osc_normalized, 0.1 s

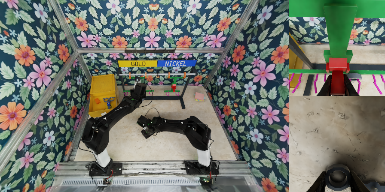R 230 39 16, 19 14 -97, 61 -79 1, 40. L 469 102 248, 89 0 -45, 0 -100 0, 16. Camera -117 68 886, 63 -1 -77, -1 -100 0

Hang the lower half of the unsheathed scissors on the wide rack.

[0.003, 0.007, 0.058, 0.006, -0.004, 0.000, 0.38, 0.000, 0.000, 0.000, 0.000, 0.000, 0.000, 0.93]
